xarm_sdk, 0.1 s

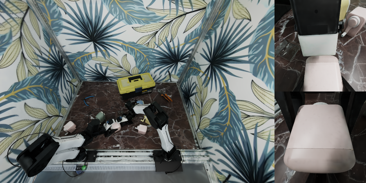R 226 45 17, -41 65 -64, 85 52 -2, 19. L 197 92 60, 42 -75 -51, -87 -49 0, 53. Camera -99 -65 896, 62 -2 -79, -1 -100 2
right.set_servo_cartesian([226.2, 45.2, 16.8, -178.6, -50.3, 120.3])
right.set_gripper_position(170)
left.set_servo_cartesian([197.0, 92.2, 60.4, 179.7, -59.6, -60.3])
left.set_gripper_position(488)

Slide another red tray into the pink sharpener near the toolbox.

right.set_servo_cartesian([236.1, 29.8, 33.0, -180.0, -51.5, 122.0])
right.set_gripper_position(200)
left.set_servo_cartesian([196.3, 93.5, 58.2, 179.5, -58.9, -60.0])
left.set_gripper_position(844)
